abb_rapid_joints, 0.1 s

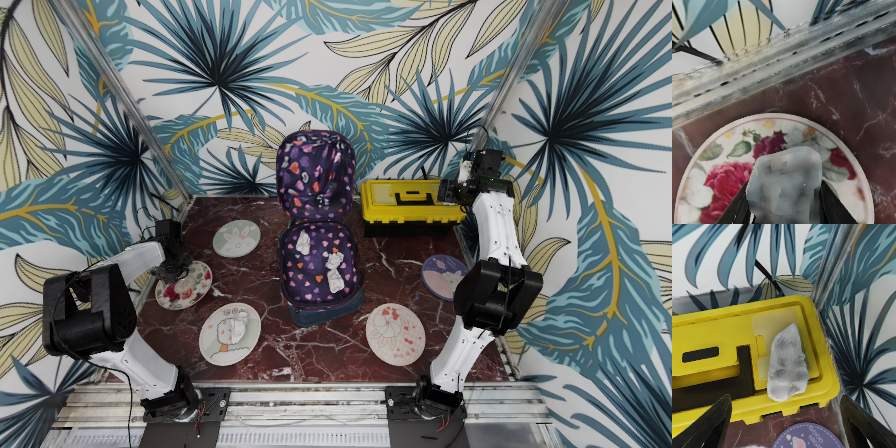R joints -17 114 115 -47 -4 -4, 525 -449 244, 68 -14 -72, -19 -98 1, 82. L joints 15 104 65 -33 -23 -49, 355 463 44, 17 45 -88, 92 -39 -2, 44. Camera -38 -61 799, 62 -2 -78, -1 -100 1
T_ROB_R: MoveAbsJ [-17.2,113.7,115.3,-46.6,-4.2,-4.3], vmax, fine, tool0;
T_ROB_R: g_MoveTo 82.3;
T_ROB_L: MoveAbsJ [14.6,103.6,65.4,-33.2,-22.8,-49.1], vmax, fine, tool0;
T_ROB_L: g_MoveTo 44.3;

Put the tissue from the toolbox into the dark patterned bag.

T_ROB_R: MoveAbsJ [-17.6,115.5,117.1,-47.7,-5.1,-5.1], vmax, fine, tool0;
T_ROB_R: g_MoveTo 82.8;
T_ROB_L: MoveAbsJ [13.4,102.4,65.4,-34.4,-22.8,-49.5], vmax, fine, tool0;
T_ROB_L: g_MoveTo 37.3;
